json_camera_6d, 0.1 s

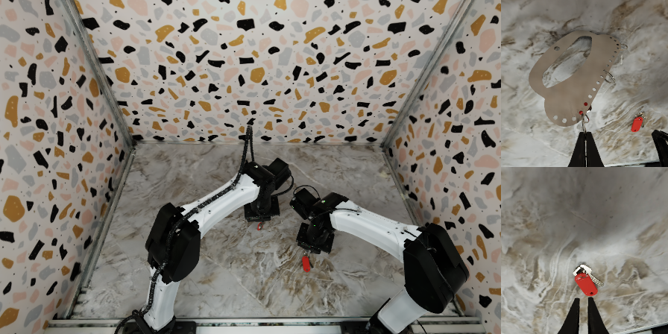R 189 261 847, -2 65 76, 92 30 -24, 9. L 38 162 844, 9 56 82, 99 -11 -3, 2. Camera 875, 2 -64 -77
{"right": {"position": [0.189, 0.261, 0.847], "rotation": [0.386, -0.696, 0.605, 0.922, 0.305, -0.239], "gripper": 0.009}, "left": {"position": [0.038, 0.162, 0.844], "rotation": [-0.075, -0.819, 0.568, 0.994, -0.110, -0.028], "gripper": 0.002}}

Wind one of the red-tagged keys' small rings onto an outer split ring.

{"right": {"position": [0.189, 0.261, 0.847], "rotation": [0.386, -0.696, 0.605, 0.922, 0.305, -0.238], "gripper": 0.008}, "left": {"position": [0.035, 0.193, 0.846], "rotation": [-0.221, -0.790, 0.572, 0.973, -0.222, 0.069], "gripper": 0.000}}
